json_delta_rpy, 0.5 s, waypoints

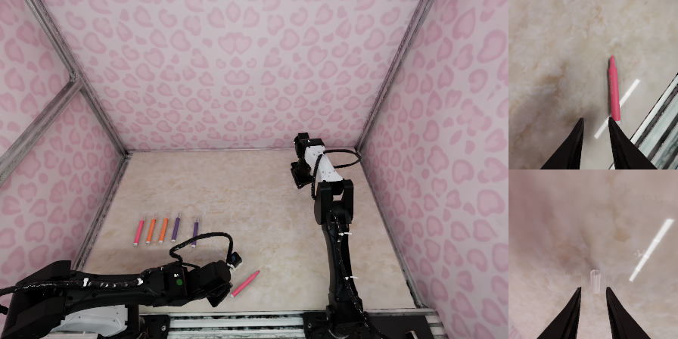R 517 -252 36, 10 3 -99, -97 -22 -10, 35. L 119 34 49, 33 -39 -86, -77 -64 -1, 36. Camera -114 -58 881, 64 0 -77, -2 -100 -1

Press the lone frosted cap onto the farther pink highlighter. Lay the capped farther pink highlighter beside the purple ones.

{"right": {"position": {"x": 0.4, "y": 0.0, "z": 0.5}, "rotation": {"roll": 0.0, "pitch": -0.1, "yaw": 0.0}}, "left": {"position": {"x": -9.3, "y": -41.9, "z": -11.2}, "rotation": {"roll": -2.8, "pitch": -2.2, "yaw": 0.8}}}
